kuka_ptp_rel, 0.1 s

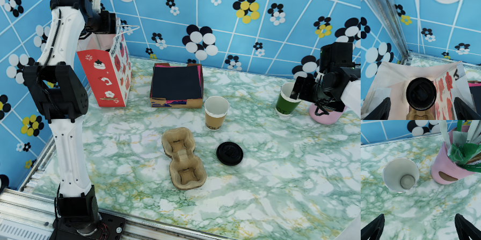R joints 8 103 90 -41 12 15, 471 -276 184, 59 -14 -80, -20 -98 2, 94. L joints 15 129 140 -54 2 1, 574 455 261, 70 17 -69, 23 -97 0, 82. Camera -107 7 728, 59 14 -80, 23 -97 -1

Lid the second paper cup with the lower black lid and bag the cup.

R: GRIP(94.2)
L: PTP_REL {A1 -1.18, A2 -2.94, A3 -0.10, A4 -2.78, A5 0.04, A6 0.20}
L: GRIP(82.6)
